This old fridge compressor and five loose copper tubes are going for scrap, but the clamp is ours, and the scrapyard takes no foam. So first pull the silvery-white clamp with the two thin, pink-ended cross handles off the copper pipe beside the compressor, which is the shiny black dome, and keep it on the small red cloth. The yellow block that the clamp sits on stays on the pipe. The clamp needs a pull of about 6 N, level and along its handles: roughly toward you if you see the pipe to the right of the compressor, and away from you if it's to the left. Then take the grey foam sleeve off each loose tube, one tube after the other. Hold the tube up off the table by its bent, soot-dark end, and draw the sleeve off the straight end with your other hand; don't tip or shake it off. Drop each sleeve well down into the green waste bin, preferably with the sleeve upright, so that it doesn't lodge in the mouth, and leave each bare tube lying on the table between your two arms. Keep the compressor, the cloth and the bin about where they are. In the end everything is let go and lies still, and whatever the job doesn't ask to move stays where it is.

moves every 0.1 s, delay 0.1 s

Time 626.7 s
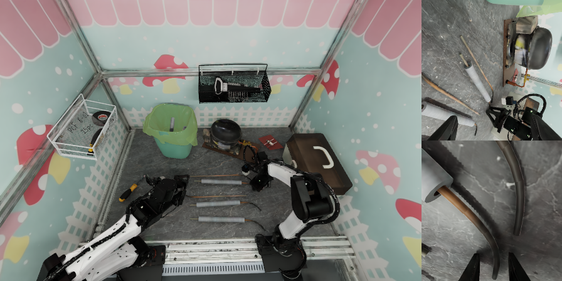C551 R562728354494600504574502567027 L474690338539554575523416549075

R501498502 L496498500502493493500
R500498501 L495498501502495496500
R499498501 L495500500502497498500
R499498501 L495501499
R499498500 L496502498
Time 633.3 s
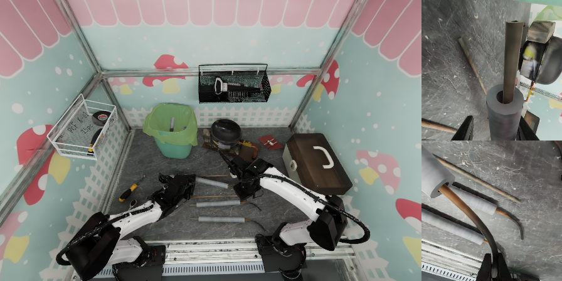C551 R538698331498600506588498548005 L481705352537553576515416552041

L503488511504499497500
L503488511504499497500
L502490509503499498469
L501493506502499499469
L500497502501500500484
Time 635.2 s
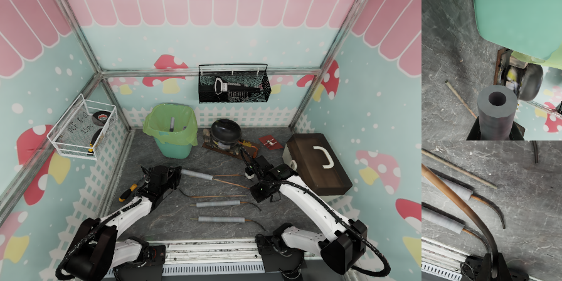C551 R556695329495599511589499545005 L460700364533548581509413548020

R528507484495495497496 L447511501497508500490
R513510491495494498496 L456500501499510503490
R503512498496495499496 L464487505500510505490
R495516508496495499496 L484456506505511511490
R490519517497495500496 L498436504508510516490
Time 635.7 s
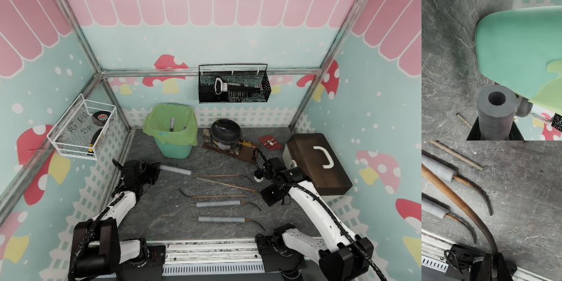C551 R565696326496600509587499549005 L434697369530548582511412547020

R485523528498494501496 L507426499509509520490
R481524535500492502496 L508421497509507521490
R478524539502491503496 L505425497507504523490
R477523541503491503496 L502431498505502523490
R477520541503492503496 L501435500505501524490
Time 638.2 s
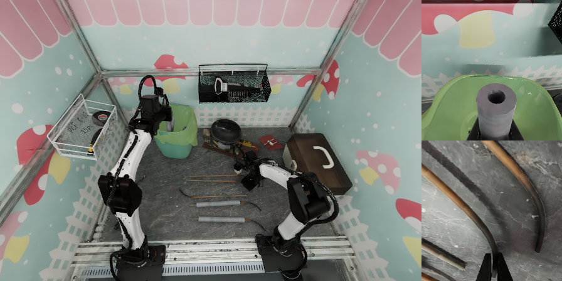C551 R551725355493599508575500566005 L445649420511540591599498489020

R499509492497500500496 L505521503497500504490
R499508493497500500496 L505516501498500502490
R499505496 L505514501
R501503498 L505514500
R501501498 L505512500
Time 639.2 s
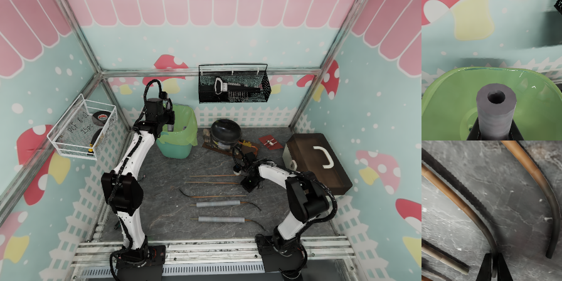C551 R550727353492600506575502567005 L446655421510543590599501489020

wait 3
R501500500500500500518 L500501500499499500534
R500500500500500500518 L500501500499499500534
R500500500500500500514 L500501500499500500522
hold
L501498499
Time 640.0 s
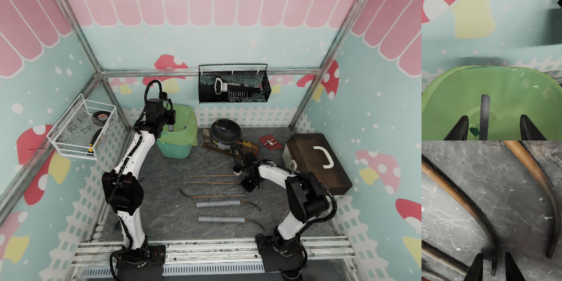C551 R550728353493600506575502567021 L446656421509543590599502489052

L501498499
L501497499
L501497499
R500486500 L500495488499499495500
R501474500 L498494478498497491500
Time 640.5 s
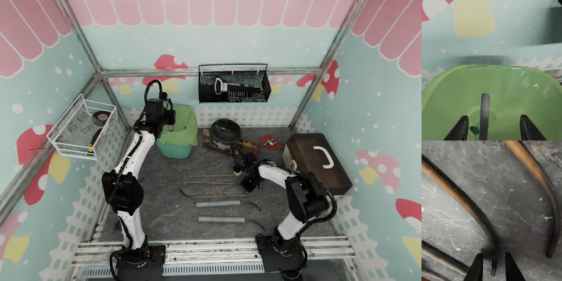C551 R550728353493600506575502567021 L446656421509544589599501489052

R504458488501492500500 L496492454495494483500
R506445478502484500500 L494484433494492476500
R509457461502473500505 L495475418494490468500
R510475450500465499505 L497471414494488464500
R510499447498464498505 L503486416492487461500
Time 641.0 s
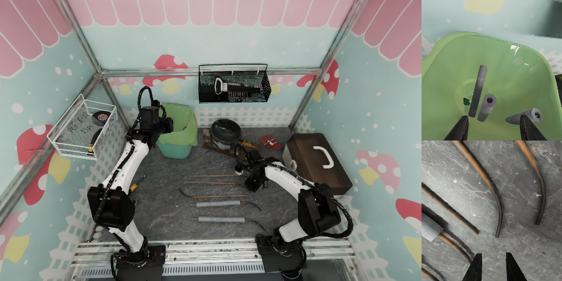C551 R552714347492599508565499576024 L445655402511550586598479499052

R509511449497466497500 L508506418488487461500
R504520468498475499500 L520531426486488461500
R499525483500483500500 L530544434486488461500
R496526496502490501500 L535549440487488461506
R493523503503494502500 L534545446489486462506
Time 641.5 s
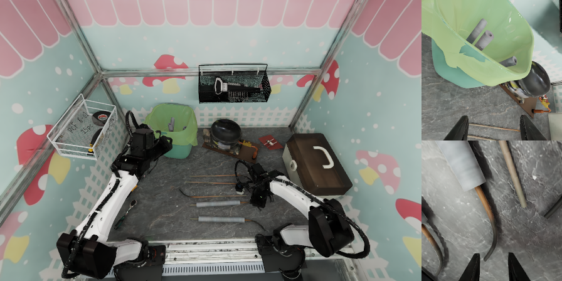C551 R556721330495600500538502593027 L451662371521555581579441519053

R493517507504496503500 L532538449492484462512
R493513508504497503500 L530534451493482462509
R494507506503497502500 L527531456494481463511
R495503505502498502500 L523529461494481465506
R496500503502498502500 L517523470495482470507
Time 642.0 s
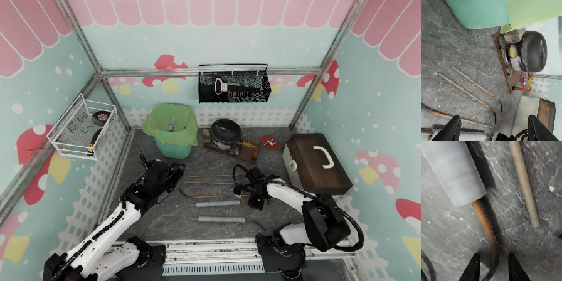C551 R554728331494600502535501594027 L468683348535557575546420539070

R497499502 L512519476496483474500
R498499500 L506510486498486479500
R498499500 L502506492500488484500
R498499499 L498501498501490489500
R498499500 L496498500502493493500
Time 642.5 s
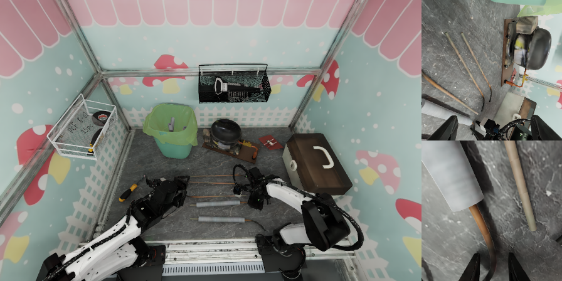C551 R554728332493600503534500594027 L474691338539553575520415549074

R498499500 L495498502502495496500
R498499500 L494499501502496498500
L494501501502497499500
L494501500501497499500
L495501500
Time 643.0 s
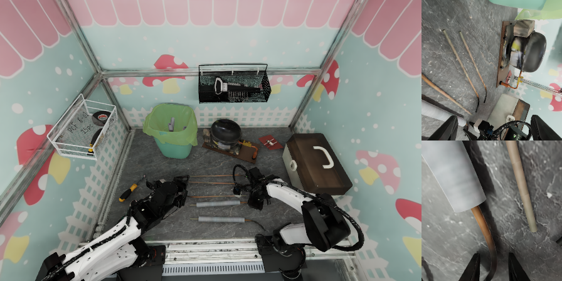C551 R554728331493600503534500594027 L474690338538551577515414549074

L497500500
L498501500
hold
hold
hold
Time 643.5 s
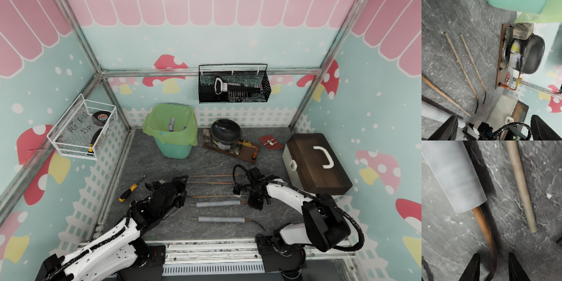C551 R554728331492600503533500594027 L473690338537550578514414549074

hold
R500500500500500500485
R500500500500500500485
R500500500500500500492
hold
hold
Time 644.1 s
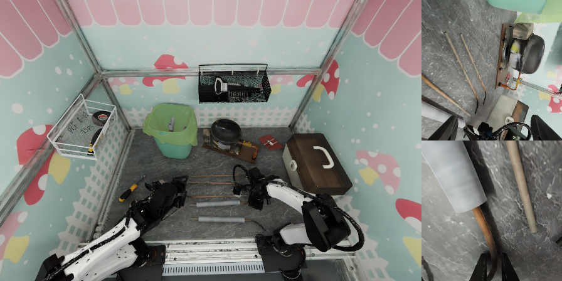C551 R554728331492600503533500594013 L473690338537550578514414549074

hold
R500500500500500500494
R500500500499500500494
hold
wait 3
R501499500500500500494
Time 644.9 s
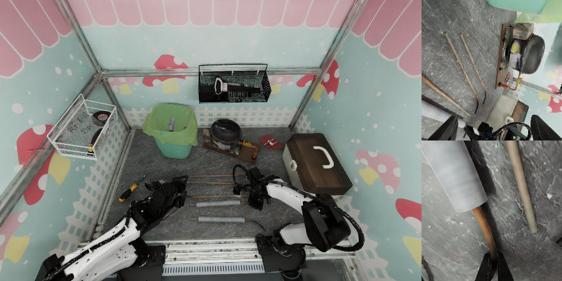C551 R554728331492600503533500594006 L473690338537550578514414549074

R501500500500500500494
hold
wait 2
R500490500
R501480499
R499459504500502500496
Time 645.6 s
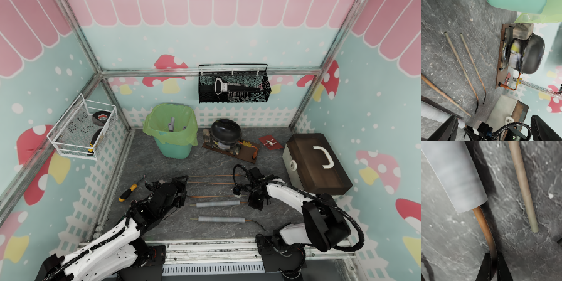C551 R554727331492600502533501594005 L473690338537550578514414549074

R497442510501503500496
R487441524501509500496
R480448532499516499496
R471462517496521498496
R465470501495523497496
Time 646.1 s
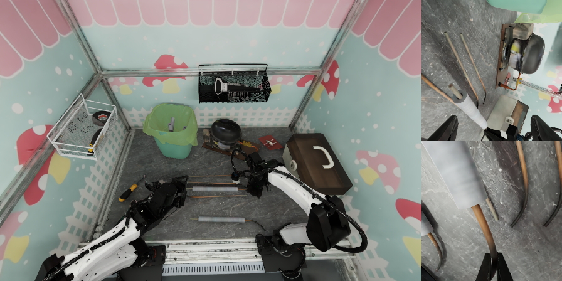C551 R548707341490599507540498592005 L473690338537550578514414549074

R468477483496521497496
R475480479497521497496
R485487484499518497496
R491491490500515498496
R496494497501511498496
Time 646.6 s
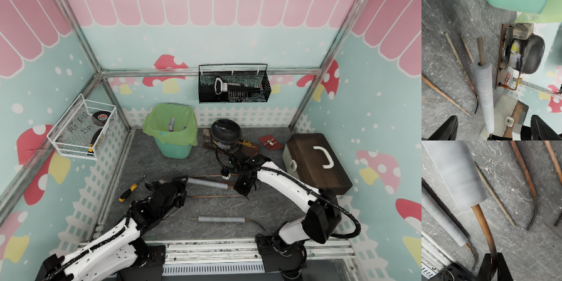C551 R535699336493600503555502584005 L473690338537550578514414549074

R498495502502508499496
R499495505503506500496
R499495506503504500496
R498496506503503500496
R498496506503502500496
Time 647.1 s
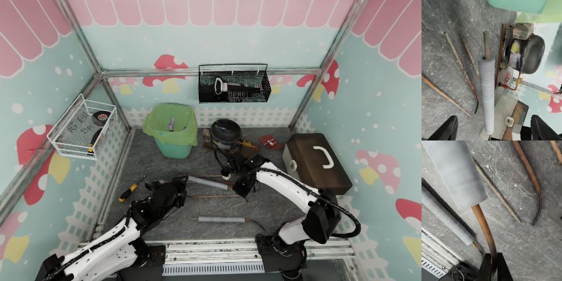C551 R535699335494600502560502580005 L473690338537550578514414549074

R498496505503501500496
R499498503
R499499502
hold
hold
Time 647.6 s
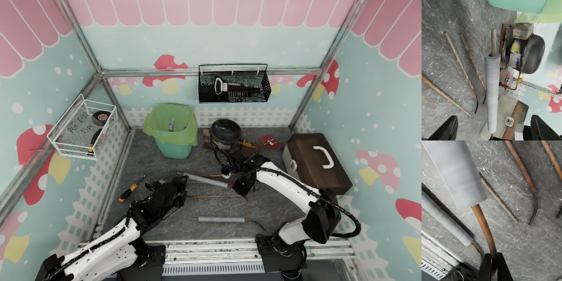C551 R535698336494600504562500579005 L473690338537550578514414549075

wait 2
L504505508
L508511516
L515520529500501499500
L518523539
L519521540503502497491
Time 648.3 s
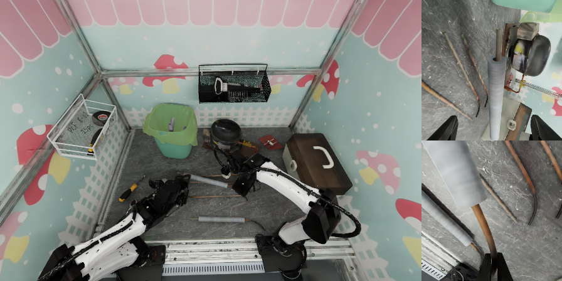C551 R535698336495600504562500579005 L476696343536553576515416552075

L520512537505502496491
L517500530506502495487
L515494524506502495492
L511487518506501496477
L508487513506500497481
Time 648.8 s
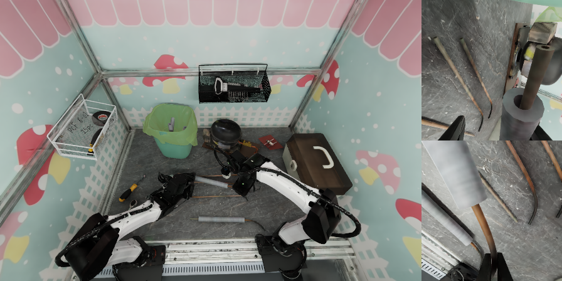C551 R535698336495600504562500579005 L480705352538554575515416553055

L504488510505500498490
L503492508503500499500
L503494507
L502494507
L502495506502500499470
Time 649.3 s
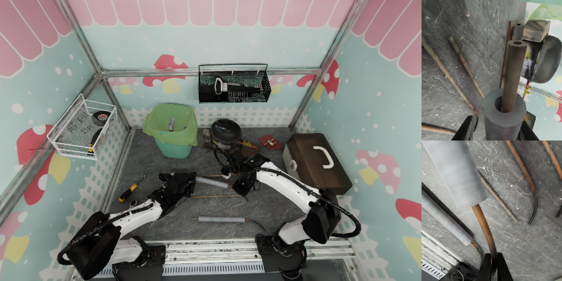C551 R535698336495600504561500579005 L482703354539551577514415550041

L501496504502500499470
L500498502501500500483
L500499501500500500491
L500500501500500500492
L500500500500500500492
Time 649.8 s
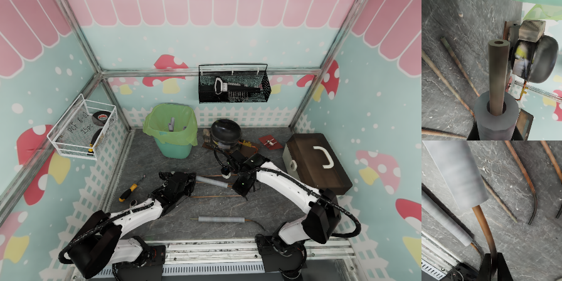C551 R535698336495600505562500579005 L482702355539550578513414549019

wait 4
R512500496 L488501503
R525500492 L476501507
R546500485 L457501511
R562500479 L445502511
R562501477 L440504509
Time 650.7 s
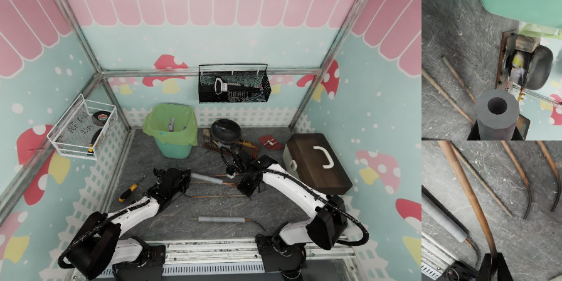C551 R542697335493600507563499578005 L473701360537549579511413549019

R556502477497497498496 L442506507499504500490
R541505481496497498496 L446508505498506501490
R529507483495496498496 L449508503497508500490
R514509487496494499496 L457495503499509503490
R503512490496494499496 L464480506501509506490
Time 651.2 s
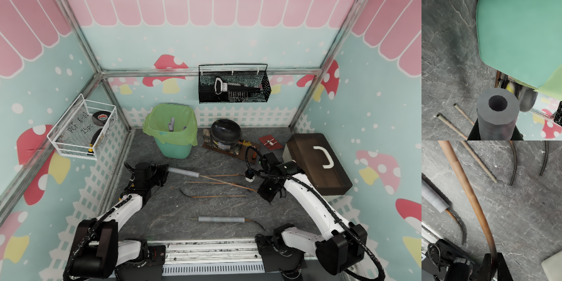C551 R560695331493599508563498577005 L444701367532549581509413549019

R494516493496492500496 L484450504507509512490
R490519495497491500496 L497432501509508517490
R484524498497489501496 L505421495510506521490
R480528500498487501496 L504417494510503523490
R478529502498487501496 L501424494508501524490
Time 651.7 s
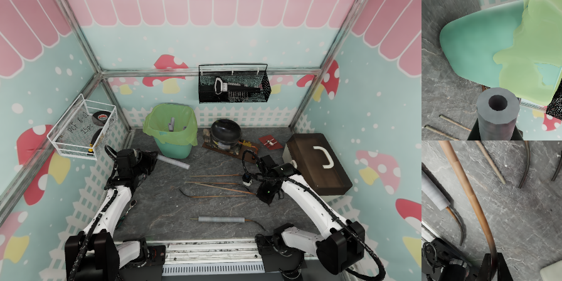C551 R558700329493600505555499584005 L436676372531541586526410534019

R477529503499487501496 L497431495506498524490
R480527504499488501496 L496433495506497525490
R483526503499489502496 L496431495507497525490
R487525502499491501496 L495432501508497527490
R489524500499493501496 L493435506507497528490
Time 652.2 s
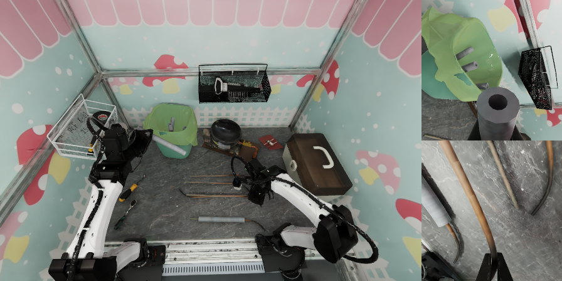C551 R550709331492600503541500591005 L437638373521530593551416516019

R491522499499494501496 L492439517509496531490
R493521498499495501496 L491441525511496533490
R495520497498496501496 L490453542514496536490
R497520496498497500496 L488464555516496538490
R498521496498497500496 L487482570517497539490
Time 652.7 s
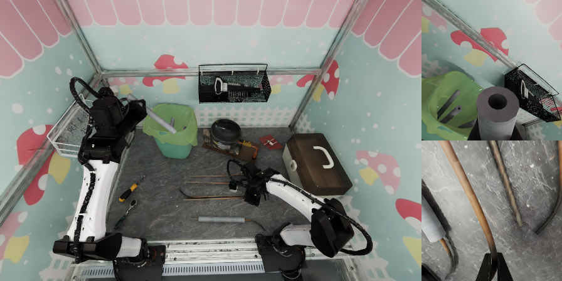C551 R547715332491599504535500594005 L434609384510516598579439502019

R498521495498498500496 L487490580519497539490
R499521495498498500496 L489503575516499536490
R500521495 L491511566513499533490
R501521495 L498524544504501526490
R501521495 L504533529497501520490
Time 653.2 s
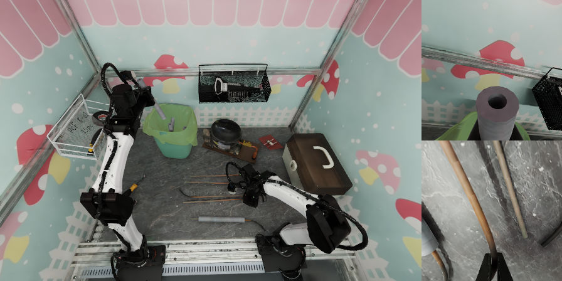C551 R546721332490599504533499594005 L431616415506508599597477496019

R501520494 L508542519491501516490
R501519494 L510552516486501513490
R501516494 L511566517482500511490
R501514494 L514577518478500510490
R501511493497499499496 L513573516479500509490
